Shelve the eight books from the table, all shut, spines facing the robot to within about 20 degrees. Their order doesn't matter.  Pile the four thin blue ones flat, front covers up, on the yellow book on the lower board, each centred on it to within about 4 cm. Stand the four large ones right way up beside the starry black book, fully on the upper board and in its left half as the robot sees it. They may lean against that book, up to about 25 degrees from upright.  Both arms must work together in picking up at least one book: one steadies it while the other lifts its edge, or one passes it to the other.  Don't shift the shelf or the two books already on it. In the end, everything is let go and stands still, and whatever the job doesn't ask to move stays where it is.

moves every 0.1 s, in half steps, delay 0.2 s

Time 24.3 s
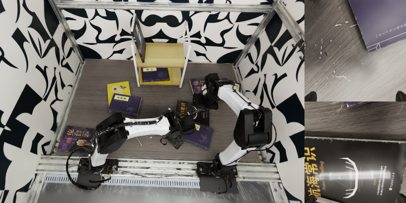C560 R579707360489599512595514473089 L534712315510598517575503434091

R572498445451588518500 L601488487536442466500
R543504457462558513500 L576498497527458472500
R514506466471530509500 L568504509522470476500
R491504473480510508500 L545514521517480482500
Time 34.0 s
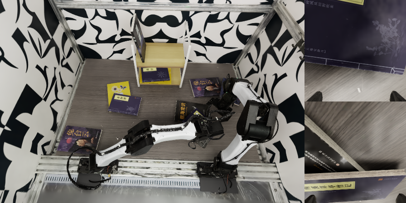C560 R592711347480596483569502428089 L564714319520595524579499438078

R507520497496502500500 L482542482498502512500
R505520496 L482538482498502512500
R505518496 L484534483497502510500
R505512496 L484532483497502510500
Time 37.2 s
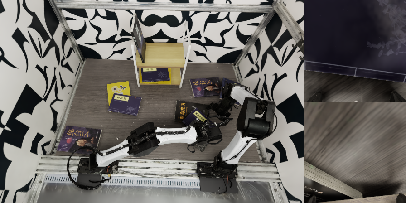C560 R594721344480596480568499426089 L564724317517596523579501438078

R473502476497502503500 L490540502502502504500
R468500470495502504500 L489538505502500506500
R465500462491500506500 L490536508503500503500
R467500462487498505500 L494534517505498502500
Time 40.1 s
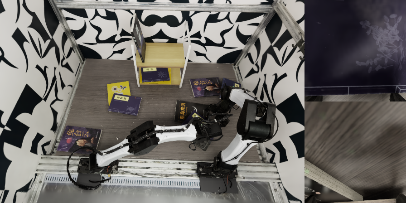C560 R593721343481597484569501428089 L567722317530595511575483436078

R467500445472504511500 L555376555522548394509
R467502445474502511500 L549386556515522403507
R467502445474500511500 L550394555508498413500
R469502446474498511500 L553402567491464424500
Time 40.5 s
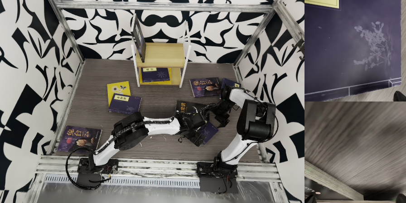C560 R592721343481597483567501426089 L564719320558581497556458428087

R470502447476498510500 L551408577477436434500
R471502449476496510500 L540420598470404443500
R472502453478496509500 L527430614470378454500
R473502455480496508500 L535428592475370454492
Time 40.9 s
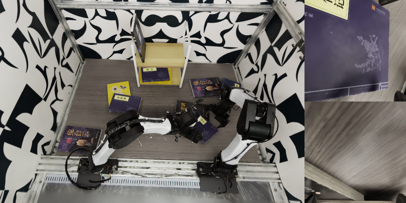C560 R592721343481597483566500425089 L565717322569572499560442446088

R474502459481496508500 L546426561482368456491
R475500460481496508500 L533426554480378446486
R479500463483496507500 L517430553475390439491
R479500465485496506500 L507436553477404434479
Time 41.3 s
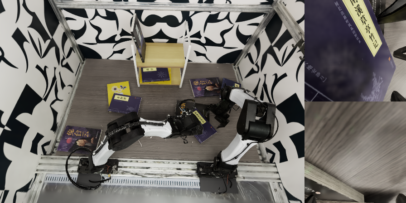C560 R592721343481597483566500425089 L567715330565569531574433496078

R482500471487496505500 L502444547483416436483
R482500473489496505500 L505456528495444446472
R484500476489496505500 L503472514505468459481
R486498476489496505500 L500494506508484473472
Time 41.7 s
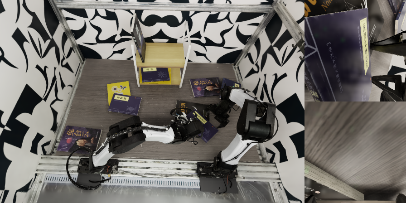C560 R592721343480597483566500425089 L568710334560560553551420532051

R486498477490496502500 L498508505510492481481
R491492482491496504500 L499510503509494485472
R495484489493496503500 L500510500506498489481
R499478492493496503500 L497512497505498496490
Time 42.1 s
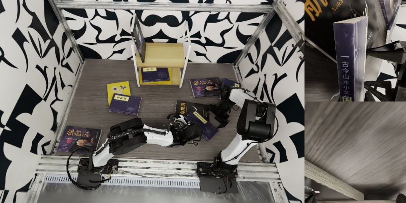C560 R592721343480596483566500425089 L567710334561553559539415535015

R502470495493496503500 L490524497501500502492
R505462502493494503500 L490496497506500498492
R513458512496496502500 L490470497510500492492
R519456527501498502500 L486450493513500488492
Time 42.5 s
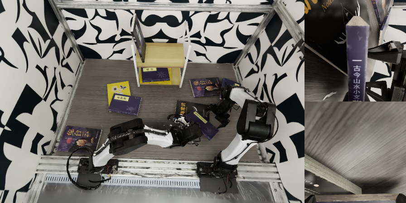C560 R592719342480596480567499426089 L568709335562549561535413533009

R524458531503500501500 L481428486516500485492
R517472521 L485430489514500486492
R508484510 L493430494513502484492
R502494499 L503434501510500483492
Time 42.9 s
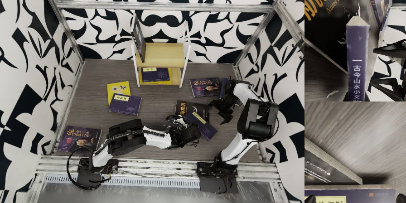C560 R595712347479596482567501426089 L565708333562548562536412532009

R501496502 L503438503510500483492
R502496506 L503436503510500483492
R500496506 L503436503510500483492
R500496506 L506440504510500483492
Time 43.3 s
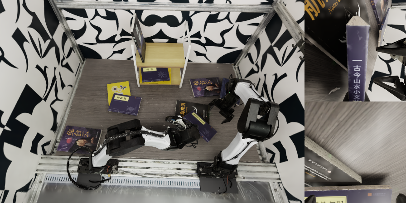C560 R595712346479596480568500426089 L565708332562547562536412531009

L510452503507500484492
L509474501504500490492
L504494498
L501502497
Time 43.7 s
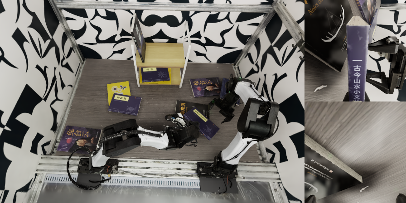C560 R596711347479596481568500426089 L565700333565541564530409527009

L501506497
L500506500
L500506500
L500504500
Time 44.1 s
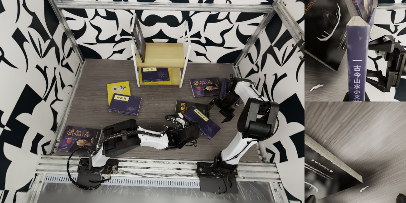C560 R596711347479596481568500426089 L566700333566539564529408527009

L500504500
L500506500
L500504500
L500504500
L500504500
L500504500
L500504500
L500504500
L500504500
L500504500
R502496516507508495500 L470502517497486499492
R503492533511516491500 L439498536494470496492
R504486557521516489500 L394488558494454491492
R504480574530516488500 L366466574497444486492
R500478580536500488500 L348444594506434483492
R498476579538488487500 L343440603512428482492
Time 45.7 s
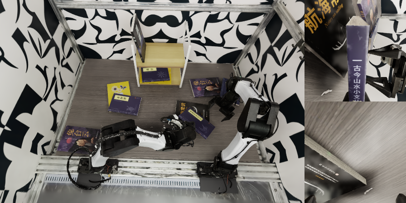C560 R596710352482598487564502423089 L555702336557541571525409533009

R491474573539468484500 L346444604521426487492
R487470568540450482500 L347450601527426493492
R480468558539442480500 L373462601528432499492
R476462553537442480500 L396472601526440505492
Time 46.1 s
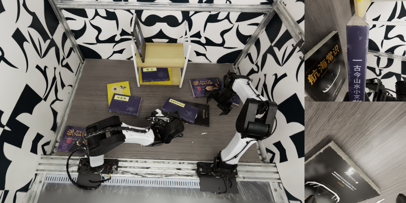C560 R594709360488599498572507431089 L533694351531532589509405531009

R486464540531460485500 L422482612517456506492
R494472528522476491500 L438496624509468507492
R504478520517488495500 L462506641502478506492
R505480517516494496500 L482508646498484505492
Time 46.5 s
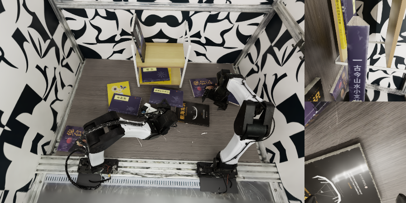C560 R590707364493600504586508450089 L520691365509524597503403523009

R503480518516496498500 L500516638495492504492
R503480518514498498500 L504528626491496506492
R502484514513498499500 L500538621488496507492
R502492506506500500500 L498542622488496507492
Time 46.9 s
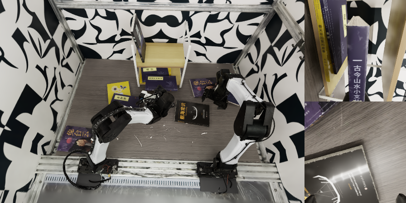C560 R590706366494599508588509454089 L515690391497522598498402522009

L490542614490498506492
R501504497 L481542607491498504492
R501504497 L475550577491500506492
L473552556491500506492
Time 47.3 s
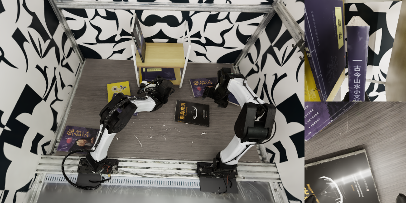C560 R590705367494599512588510455089 L513694410492524597496403524009

L485550532492502507492
L496540523493502505492
L502530514495502504492
L501522513495502504492
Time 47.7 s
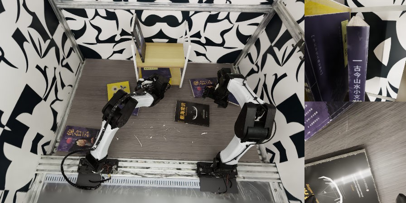C560 R590705367494599511588510455089 L509700415490527596498404527009

L491532504486498508514
L484550498475494512514
L488542496462492513523
L490532496454490514512
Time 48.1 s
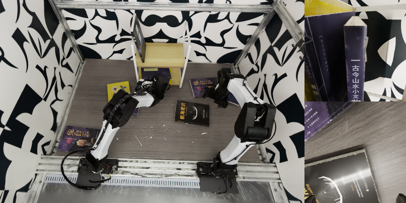C560 R591705367494599511588510454089 L509703415490530595500405530021

L497516497456494509510
L500512496460498508500
L502528478466506507500
L502538462473512509500
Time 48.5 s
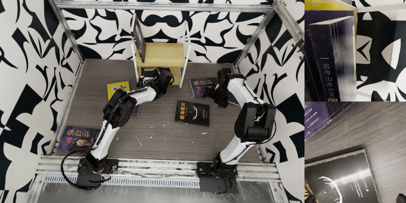C560 R591705367494599511588510454089 L510698417487540591499408540036

L504530436481518508500
L505506416491524506500
L509472390501526502510
L517448378510530498510
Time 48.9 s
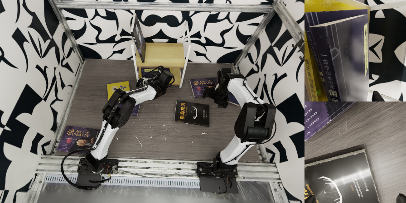C560 R591705367494599511588510454089 L510704412490550586504414550037

L517454415509522496505
L511476459506514498500
L507496495
L494512500496502506500
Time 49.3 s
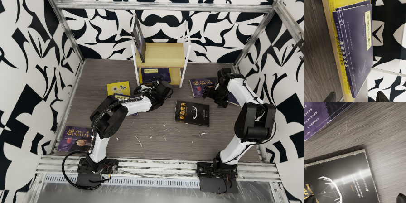C560 R591705367494599511588510454089 L513696394503546589508411545046

L490518497494502507500
L490518497494502507500
L490518497494502507500
L490516497493500505500
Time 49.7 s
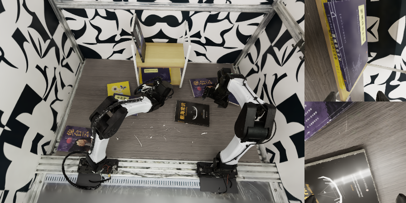C560 R591705367494599511588510454089 L513696394503545589508411544046

L493512499495500504500
L497510497
L497506497
L499506498
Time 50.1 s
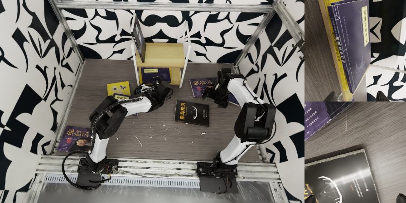C560 R591705367494599511588510454089 L512697394503546588510412546046

L499504498
hold
hold
R497502508503496497500 L501516480490518528500
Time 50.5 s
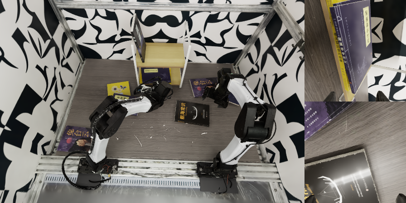C560 R591705367494599511588510454089 L512697394503547588511412547046

R495504515504490494500 L500532459480538556500
R489506526506486493500 L506534435471558577517
R483508537507480491500 L512524417468572586517
R475508545509476490500 L516508407469584584524
R473506550511474489500 L519500399471592583515
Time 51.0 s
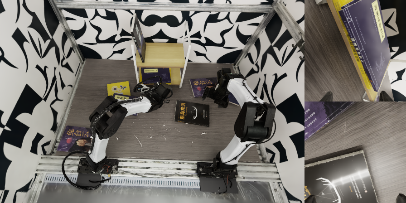C560 R591706368496599511590508456089 L511704388503560580545427552062

R473506550511474489500 L519504397472598579521
R475506551511476489500 L515510394471602577514
R474506554513476488500 L515512393471606572507
R474504554514476488500 L514508391471610568500
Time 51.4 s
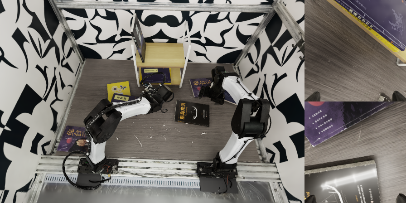C560 R587707373499599512594506465089 L513705376511572569583455534086

R474508554515476490500 L518494402477600555500
R474510552516478491500 L525480412482592542500
R479522545512484493500 L524472443490562523500
R482528540511488495500 L519470468496538510500
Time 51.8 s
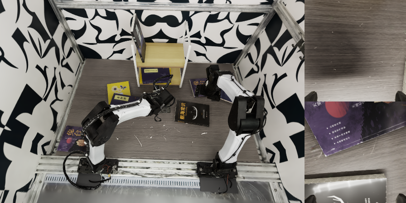C560 R584709378502599516597502475089 L514709361514586549599488492090

R488540524507492497500 L514472486499518503500
R492550512503494497500 L513472495501510497500
R493540503501494497500 L514470498502506495500
R493530503501494497500 L518470501504504494500
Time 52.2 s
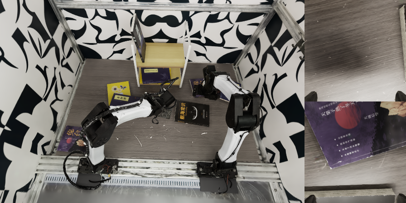C560 R582715382503598519598502478089 L515709355515590541596496473090

R491514506504494498500 L516472502504502494500
R491508506504494498500 L511480500
R493508503504494498500 L504492498
R492508501501494497500
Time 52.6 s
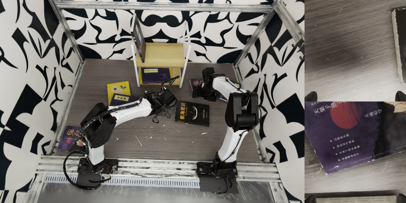C560 R582717382503598518598501478089 L516705356518589542596495471090

R494506500
R495502504
hold
hold
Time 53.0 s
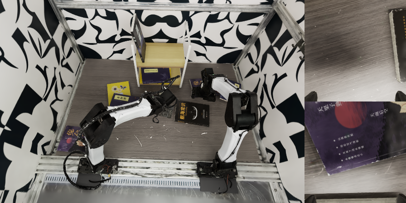C560 R581718382503598519598501481089 L517705356518589542595494471090

hold
hold
hold
hold
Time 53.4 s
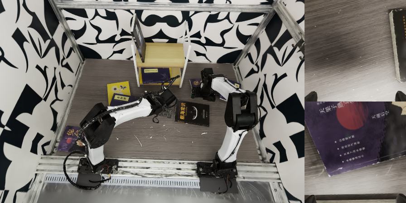C560 R581718382503598519598500481089 L517705356518589542595494471090

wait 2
R503514501
R505530502503502501500
R505534502
R504532498
R501522497
